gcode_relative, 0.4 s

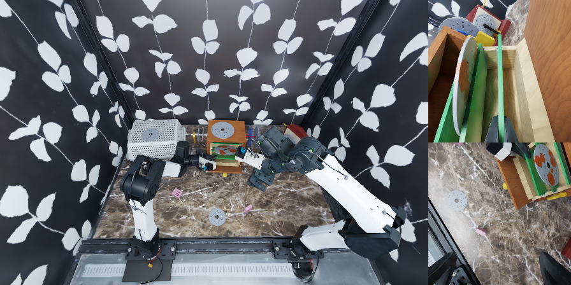R 203 -101 295, 30 30 -91, 88 -45 14, 95. L 398 44 112, 34 -90 -28, -57 4 -82, 5. Camera -122 56 856, 64 -1 -77, -1 -100 1

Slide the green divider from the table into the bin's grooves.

T1 G91 G1 X0.0 Y0.0 Z0.0 A0.0 B0.0 C0.0 S95.2
T2 G91 G1 X2.1 Y-1.8 Z0.2 A1.7 B0.3 C2.4 S0.0
